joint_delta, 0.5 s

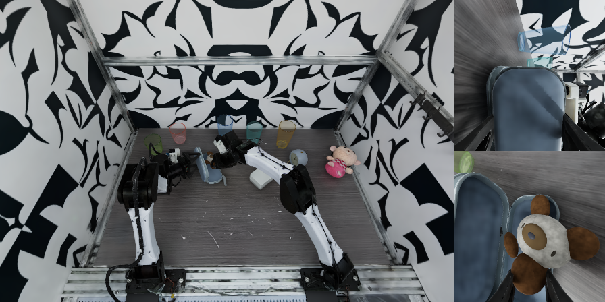R joints 38 146 128 -39 -16 20, 467 107 56, 26 55 -80, 43 -80 -41, 32. L joints 2 126 54 57 54 -75, 482 196 66, 61 -77 -18, 7 -17 98, 74. Camera -121 69 890, 62 -1 -78, -1 -100 1

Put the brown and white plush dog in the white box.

R490468502485497487494 L500500500500500500490
